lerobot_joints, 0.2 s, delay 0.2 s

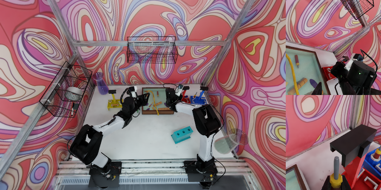R joints 23 116 72 14 57 27, 514 -243 147, 76 -59 -27, -62 -78 -4, 13. L joints -33 88 49 36 7 -45, 398 33 262, 78 -62 -6, -40 -58 71, 27. Camera -122 58 885, 64 0 -77, -1 -100 -1
{"right_j1.pos": 23.3, "right_j2.pos": 116.1, "right_j3.pos": 72.1, "right_j4.pos": 14.5, "right_j5.pos": 57.0, "right_j6.pos": 27.1, "right_grip.pos": 14, "left_j1.pos": -32.8, "left_j2.pos": 87.5, "left_j3.pos": 48.8, "left_j4.pos": 35.8, "left_j5.pos": 6.9, "left_j6.pos": -44.6, "left_grip.pos": 29}

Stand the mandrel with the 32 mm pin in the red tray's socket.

{"right_j1.pos": 22.4, "right_j2.pos": 118.6, "right_j3.pos": 74.2, "right_j4.pos": 11.9, "right_j5.pos": 55.0, "right_j6.pos": 27.6, "right_grip.pos": 8, "left_j1.pos": -32.8, "left_j2.pos": 87.5, "left_j3.pos": 48.8, "left_j4.pos": 35.8, "left_j5.pos": 6.9, "left_j6.pos": -44.6, "left_grip.pos": 29}
